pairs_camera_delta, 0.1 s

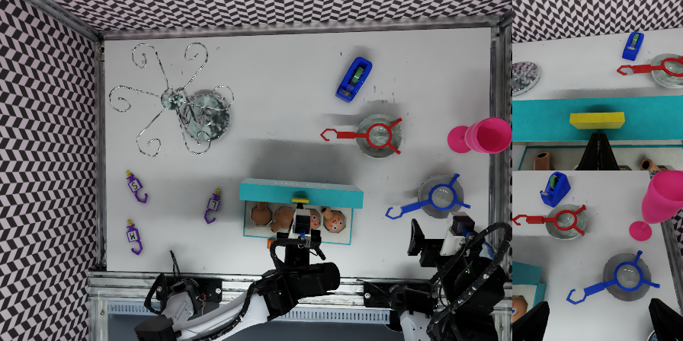R 405 122 823, 7 -71 70, 100 0 -10, 93. L 105 93 894, 10 -89 45, 99 9 -5, 0. Camera 1071, -10 2 -99

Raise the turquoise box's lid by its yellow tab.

R: position x=+0 y=+0 z=+0 grip=+1 | L: position x=+9 y=-29 z=-8 rotation rx=+0.6 ry=+3.1 rz=+0.9 grip=+1
